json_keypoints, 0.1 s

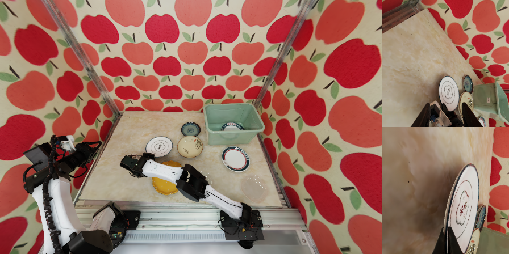R 315 184 56, 76 -4 -65, 63 -20 75, 5. L 263 385 266, 86 -14 -49, 32 -60 73, 40. Camera -53 -54 793, 63 0 -77, 0 -100 0
{"right": {"points": [223.8, 188.3, 133.5, 307.6, 186.4, 46.7, 323.1, 181.6, 65.4]}, "left": {"points": [160.2, 401.9, 325.2, 272.8, 366.7, 288.1, 253.5, 402.6, 244.0]}}

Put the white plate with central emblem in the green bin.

{"right": {"points": [221.4, 191.2, 146.7, 311.7, 189.6, 67.1, 323.3, 185.3, 82.8]}, "left": {"points": [160.1, 402.0, 324.9, 272.8, 366.7, 287.9, 253.4, 402.7, 243.6]}}
